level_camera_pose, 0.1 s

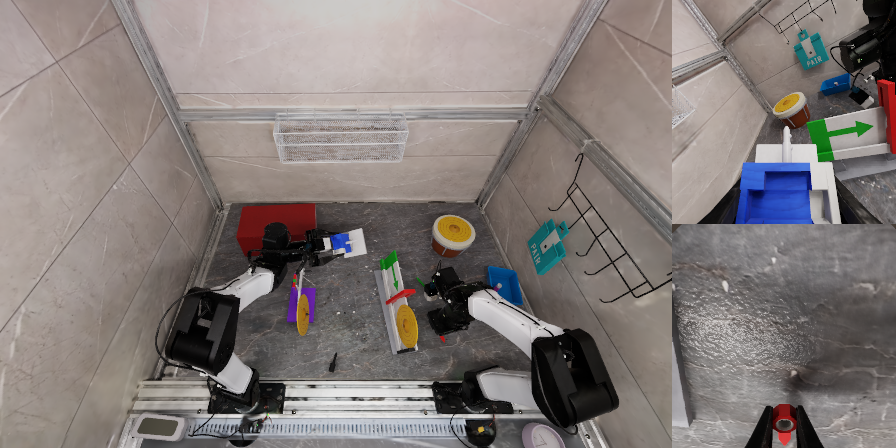R 318 867 299, -1 100 2, 96 1 27, 17. L 1 660 469, 97 8 25, 18 51 -84, 56. Camera 901, 0 77 64, 100 0 0
R579717325499600502596501527017 L500665367597508525518551416056

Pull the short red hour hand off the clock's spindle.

R579720325499600503597500526000 L500665367597508525518551416016
